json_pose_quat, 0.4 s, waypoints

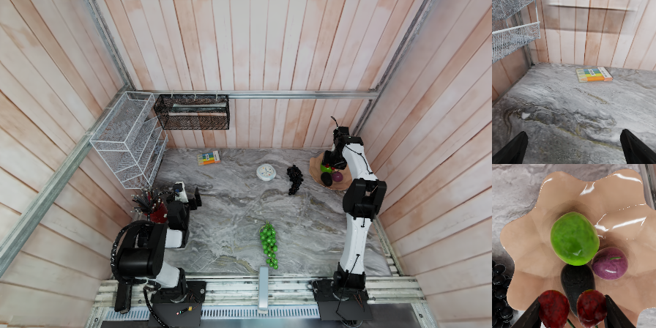R 520 -380 123, 30 -10 -95, -33 -94 -1, 57. L 380 321 119, 98 9 -20, 10 -99 4, 94. Camera -118 47 909, 64 0 -77, -1 -100 -1
{"right": {"position": [0.520, -0.380, 0.123], "rotation": [0.022, 0.974, -0.166, 0.156], "gripper": 0.057}, "left": {"position": [0.380, 0.321, 0.119], "rotation": [0.018, -0.773, -0.051, -0.632], "gripper": 0.094}}

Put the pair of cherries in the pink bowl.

{"right": {"position": [0.527, -0.392, 0.107], "rotation": [0.041, 0.958, -0.222, 0.178], "gripper": 0.053}}
